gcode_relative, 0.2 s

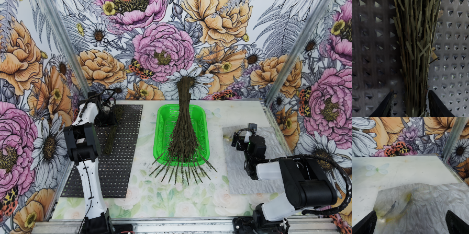R 386 -337 108, 93 -20 -31, -19 -98 6, 95. L 543 365 34, 31 -22 -93, -6 -98 21, 48. Camera -134 60 865, 65 -5 -76, -6 -100 2

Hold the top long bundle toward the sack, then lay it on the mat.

T2 G91 G1 X0.0 Y-0.1 Z2.6 A0.0 B0.0 C0.0 S48.0
